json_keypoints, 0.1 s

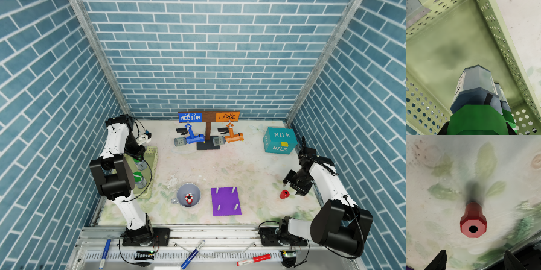R 187 -369 107, 0 -1 -100, -68 -73 1, 56. L 332 388 154, -3 -1 -100, -51 -86 2, 46. Camera -128 61 883, 64 -1 -77, 0 -100 1
{"right": {"points": [186.7, -367.5, 226.7, 213.1, -341.0, 106.5, 160.9, -396.7, 106.9]}, "left": {"points": [335.3, 389.3, 274.3, 315.3, 359.5, 155.2, 348.7, 416.1, 153.5]}}

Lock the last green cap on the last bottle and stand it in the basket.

{"right": {"points": [186.6, -367.6, 226.7, 212.9, -341.2, 106.5, 161.0, -396.7, 106.9]}, "left": {"points": [333.5, 388.7, 254.0, 332.6, 380.5, 133.8, 342.7, 397.7, 134.2]}}
